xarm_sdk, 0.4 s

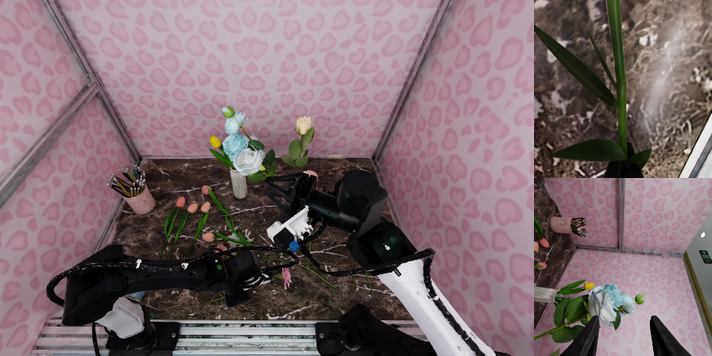R 212 -73 450, 46 89 -7, -3 9 100, 47. L 120 16 31, 9 -23 -97, -95 -30 -2, 3. Camera -125 -67 885, 65 1 -76, 0 -100 -1
right.set_servo_cartesian([212.1, -72.9, 449.5, 93.8, 3.8, 152.7])
right.set_gripper_position(437)
left.set_servo_cartesian([119.8, 15.9, 31.0, -179.0, -14.2, -72.9])
left.set_gripper_position(29)

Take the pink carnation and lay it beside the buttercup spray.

right.set_gripper_position(445)
left.set_servo_cartesian([111.9, 28.1, 21.6, -180.3, -10.5, -73.6])
left.set_gripper_position(263)
